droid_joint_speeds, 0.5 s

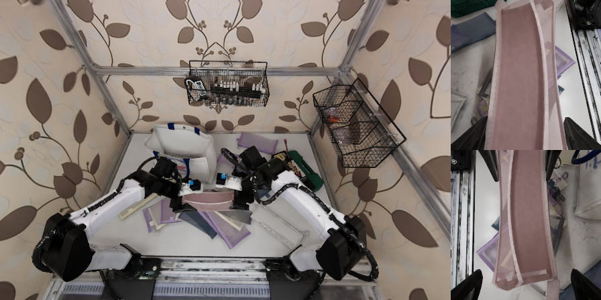R joints 33 80 73 -62 -25 -48, 217 -76 207, 3 54 -84, 100 -7 -1, 92. L joints -27 78 56 -45 39 55, 217 74 163, -1 -70 -71, -100 1 1, 79. Camera -122 -57 896, 63 1 -78, 1 -100 -1

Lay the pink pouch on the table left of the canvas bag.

[0.27, -0.23, -0.30, -0.04, 0.42, 0.75, 0.00, 0.57, -0.30, 0.08, -0.52, 0.28, 0.33, 0.36]
